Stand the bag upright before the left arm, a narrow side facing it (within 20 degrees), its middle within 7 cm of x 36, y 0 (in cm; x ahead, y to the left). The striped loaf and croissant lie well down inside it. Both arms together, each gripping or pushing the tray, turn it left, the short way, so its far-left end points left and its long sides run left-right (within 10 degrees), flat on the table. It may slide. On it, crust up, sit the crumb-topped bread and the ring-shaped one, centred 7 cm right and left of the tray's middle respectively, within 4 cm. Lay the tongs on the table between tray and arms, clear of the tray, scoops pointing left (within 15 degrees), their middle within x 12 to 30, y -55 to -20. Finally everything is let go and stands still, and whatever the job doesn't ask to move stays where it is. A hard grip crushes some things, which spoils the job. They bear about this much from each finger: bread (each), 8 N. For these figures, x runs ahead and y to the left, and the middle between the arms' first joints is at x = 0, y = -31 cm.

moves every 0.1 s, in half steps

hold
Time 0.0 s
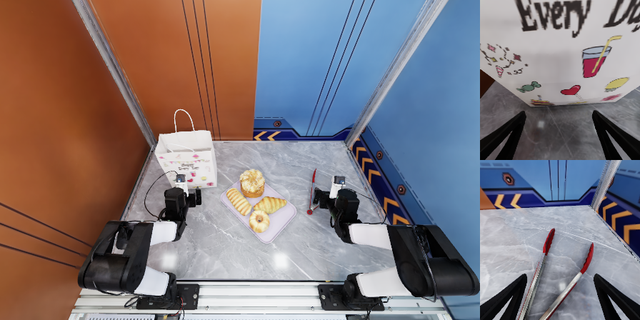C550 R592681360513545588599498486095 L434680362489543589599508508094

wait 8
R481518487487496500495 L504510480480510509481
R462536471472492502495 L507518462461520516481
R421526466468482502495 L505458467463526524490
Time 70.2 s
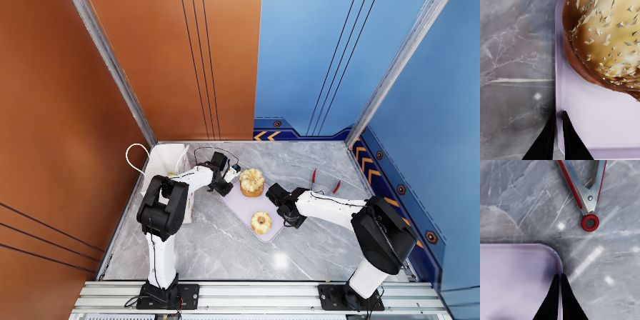C550 R551696334526593525570500428006 L480696369527593525569499428009

R503504501500500500495 L494508496499498503492
R503504501500500500495 L494506496499498503492
R503504501 L494506496
L494508496
L494508496
L494508496
L494508496
R503504501 L494506496
R503504501 L494508496
L494508496
R501504502500500500515 L494508496
R501502502500500500515 L494508496
R501504502500500500513 L494508496
R500504500 L494508496
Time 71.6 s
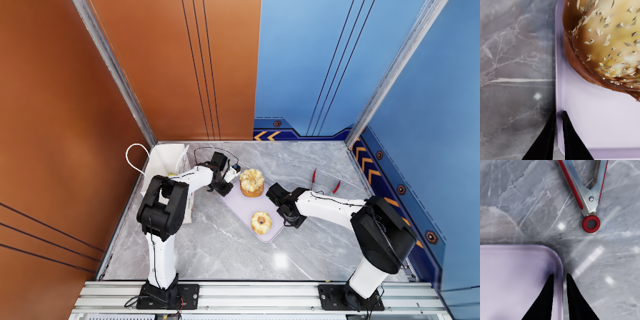C550 R551696334526593525570500428020 L480696369527593525569499428009

R499506498 L494508496
R501506497 L494508496
L494508496
L494508496
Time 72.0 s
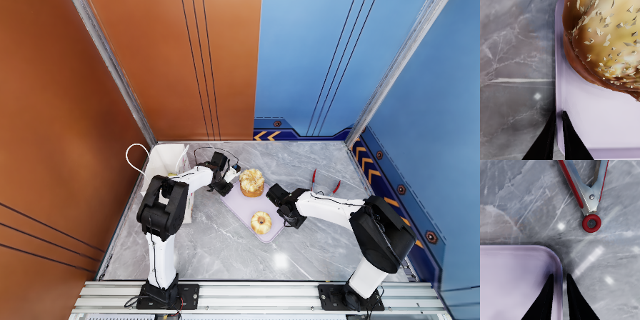C550 R552697334526593525570500428020 L480696369527593525569499428009

R500500500500500500480 L494508496
R499500498500500500480 L494508496
R501500497497500499492 L494508496
R501500497499500498492 L494508496
R501500497499500498492 L494508496
L494508496
L492508497
L494508496
L494508496
L494508496
L494508496
L492508497
L494508496
L494508496
L494508496
L492508497
L492508497
L494508496
L494508496
L494508496
L494506496
L494508496
L494508496
L494508496
L494508496
L494508496
L494508496
L492508497
L492508497
R506488493497500497492 L492494493498500505492
R508478490494500496492 L490482487494500507492
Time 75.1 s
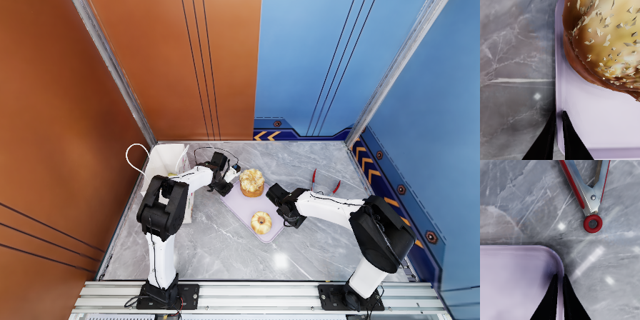C550 R551697334526593525570500428009 L480696369527593525570498428009

R504466494497496497492 L490468493496496506492
R498458501500490500492 L491456500500494504492
R499458518501484502492 L491450504504488505492
R503456534504478505492 L490446507506482504492
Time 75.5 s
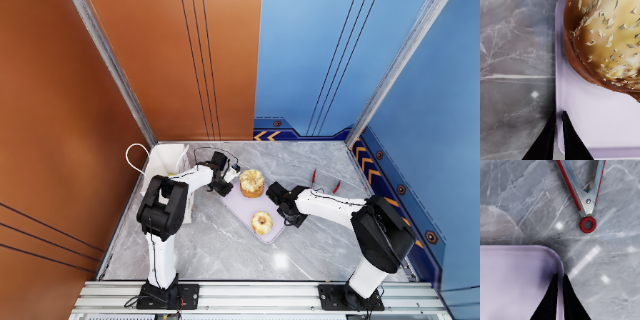C550 R552694334528593523571496430009 L480696367527594521571495430009

R505462548506470504492 L488450503509474505492
R506468557507464506492 L487452500509468505492
R505470568509460505492 L483454497511464506492
R504470575510456507492 L482454499513460505492
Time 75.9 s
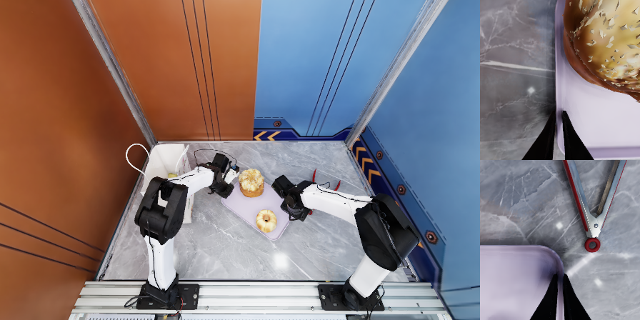C550 R555693339525594523578495437009 L480695364525594522578494437009

R503472582510454507492 L484456499514456507492
R502474590510452508492 L483458501514454507492
R496476597512450508492 L484460503515452509492
R491478601513450509492 L481460502518450510492
